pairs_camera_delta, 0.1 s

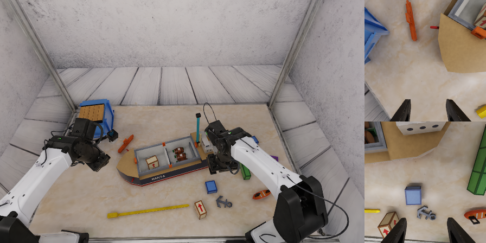R 148 186 813, 2 54 84, 98 -16 8, 56. L -316 145 808, 4 31 95, 76 61 -23, 44. Camera 865, -1 -66 -75

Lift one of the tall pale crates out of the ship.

R: position x=+27 y=+1 z=-8 rotation rx=-2.0 ry=-0.7 rz=-0.4 grip=+1 | L: position x=+30 y=+1 z=+9 rotation rx=-3.5 ry=+3.3 rz=+1.4 grip=-1
